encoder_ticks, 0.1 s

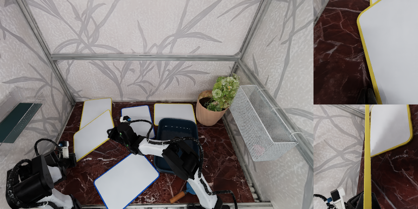R joints 53 128 88 20 -3 68, 380 209 135, 53 78 -33, 13 -46 -88, 5. L joints 35 91 17 32 21 17, 302 437 13, 78 10 -62, 13 -99 1, 0. Camera -121 -34 888, 69 -3 -73, -2 -100 2
2650,3508,3051,2281,2014,2820,5,2445,3084,2246,2415,2288,2239,0

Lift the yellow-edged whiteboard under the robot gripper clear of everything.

2624,3473,2997,2341,1968,2861,0,2487,3053,2268,2350,2309,2277,0
